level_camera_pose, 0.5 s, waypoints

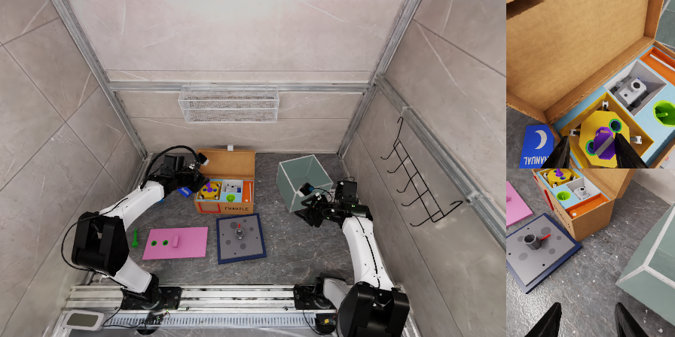R 188 700 396, -62 63 46, 60 0 80, 49. L -209 723 554, 46 67 58, 76 4 -64, 41. Camera 905, 1 76 65, 100 -1 0
R547675349438563546560500580049 L448681388546567558576504436041

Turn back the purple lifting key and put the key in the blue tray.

R548676350440565547562501579050 L451684386554568550568501426040
